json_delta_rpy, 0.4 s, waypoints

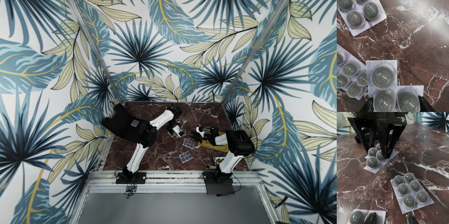R 306 -155 70, 28 93 -25, 95 -30 -5, 34. L 321 -2 80, -21 -15 -97, -63 78 2, 50. Camera -103 63 900, 62 -2 -78, -1 -100 2

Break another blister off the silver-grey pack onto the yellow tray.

{"right": {"position": {"x": -4.2, "y": 92.5, "z": 9.7}, "rotation": {"roll": 4.4, "pitch": -3.1, "yaw": 12.4}, "grip": 0.36}, "left": {"position": {"x": -0.1, "y": 0.0, "z": -0.3}, "grip": 0.50}}
